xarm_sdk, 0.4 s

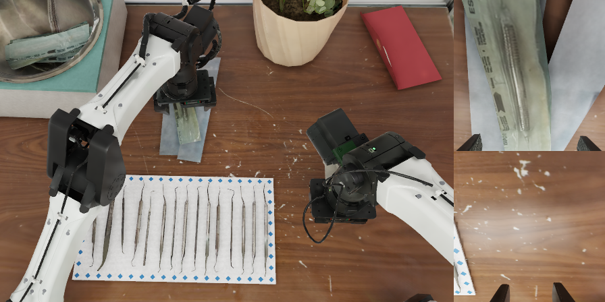R 205 -198 88, -1 1 -100, -3 -100 -1, 36. L 449 70 36, 1 -1 -100, 11 -99 1, 75. Camera -2 -1 850, 40 -1 -92, -1 -100 1
right.set_servo_cartesian([204.9, -198.3, 87.7, -179.7, 0.6, -1.6])
right.set_gripper_position(327)
left.set_servo_cartesian([449.0, 69.8, 36.4, 179.4, -0.7, 6.0])
left.set_gripper_position(694)

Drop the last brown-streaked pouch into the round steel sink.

right.set_servo_cartesian([204.9, -198.5, 88.0, -179.8, 0.6, -1.6])
right.set_gripper_position(328)
left.set_servo_cartesian([448.9, 71.3, 4.2, 180.0, 0.7, 6.0])
left.set_gripper_position(699)
